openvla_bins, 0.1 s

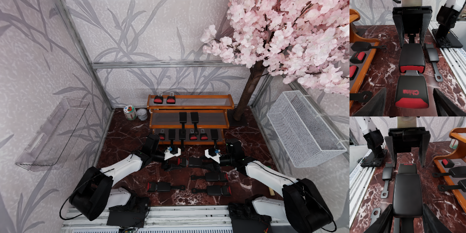R 145 244 791, -92 20 33, 7 -75 66, 46. L 24 236 799, 91 28 30, -3 77 -64, 70. Camera 905, -1 -63 -77

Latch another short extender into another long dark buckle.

128 128 128 128 128 128 0 128 128 128 128 128 128 195
